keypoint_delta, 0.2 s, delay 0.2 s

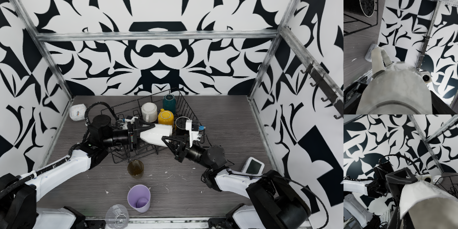R -23 600 371, -90 -26 35, 17 52 83, 8. L -77 624 406, 96 14 24, 8 -97 25, 78. Camera 889, 0 78 63, 100 0 0

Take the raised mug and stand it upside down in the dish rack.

R500500499495482475505514526 L499499501497538492504459511
